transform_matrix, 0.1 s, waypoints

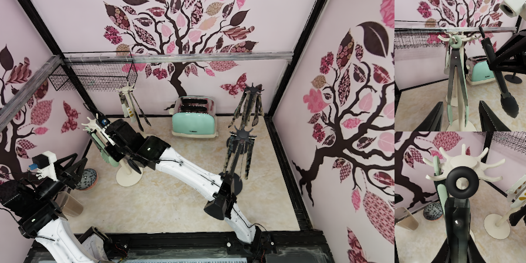R 288 219 354, 51 73 -45, 82 -57 0, 18. L 226 327 340, 90 -43 -1, -43 -90 -1, 45. Camera -108 -95 883, 64 0 -77, -2 -100 -2
right matrix: 0.258 0.820 0.511 0.288 0.368 -0.573 0.732 0.219 0.893 -0.001 -0.450 0.354; gripper: 0.018
left matrix: 0.007 -0.426 0.905 0.226 -0.011 -0.905 -0.426 0.327 1.000 -0.007 -0.011 0.340; gripper: 0.045

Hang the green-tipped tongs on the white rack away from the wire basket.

right matrix: 0.268 0.821 0.504 0.288 0.389 -0.571 0.723 0.220 0.882 0.002 -0.472 0.344; gripper: 0.000
left matrix: 0.010 -0.422 0.906 0.226 -0.008 -0.906 -0.422 0.327 1.000 -0.003 -0.012 0.340
